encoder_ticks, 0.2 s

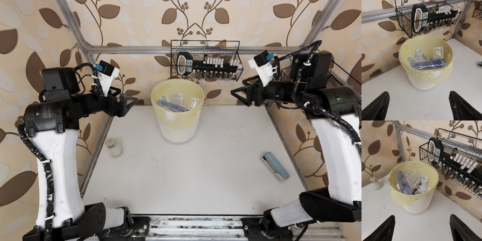R joints 12 91 125 -61 -30 -15, 367 -141 466, 65 65 -39, 71 -70 1, 71. L joints 11 82 115 -67 41 23, 339 257 452, 74 -52 -42, -57 -82 1, 80. Camera -57 63 802, 63 1 -77, 1 -100 0
2182,3088,3472,1359,1702,1874,71,2171,2978,3356,1287,2512,2311,80

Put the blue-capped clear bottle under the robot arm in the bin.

2178,3100,3462,1347,1692,1861,72,2171,2978,3356,1287,2512,2311,80
